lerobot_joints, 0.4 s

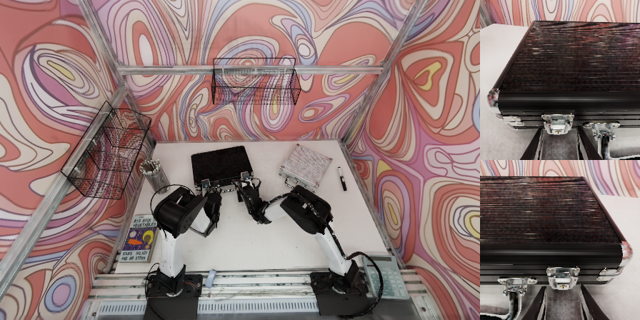R joints 47 132 65 42 33 13, 432 37 25, 91 20 -36, 23 -97 2, 34. L joints -27 115 28 61 -37 -16, 394 214 25, 91 21 -35, 22 -97 0, 33. Camera -125 62 892, 64 -1 -77, -2 -100 0
{"right_j1.pos": 47.4, "right_j2.pos": 131.9, "right_j3.pos": 65.0, "right_j4.pos": 41.7, "right_j5.pos": 32.5, "right_j6.pos": 12.7, "right_grip.pos": 36, "left_j1.pos": -27.2, "left_j2.pos": 115.4, "left_j3.pos": 28.1, "left_j4.pos": 61.5, "left_j5.pos": -37.4, "left_j6.pos": -16.4, "left_grip.pos": 35}

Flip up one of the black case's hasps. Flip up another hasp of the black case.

{"right_j1.pos": 47.4, "right_j2.pos": 132.0, "right_j3.pos": 65.2, "right_j4.pos": 41.5, "right_j5.pos": 32.5, "right_j6.pos": 12.7, "right_grip.pos": 25, "left_j1.pos": -27.0, "left_j2.pos": 115.3, "left_j3.pos": 27.7, "left_j4.pos": 61.7, "left_j5.pos": -37.3, "left_j6.pos": -16.4, "left_grip.pos": 25}
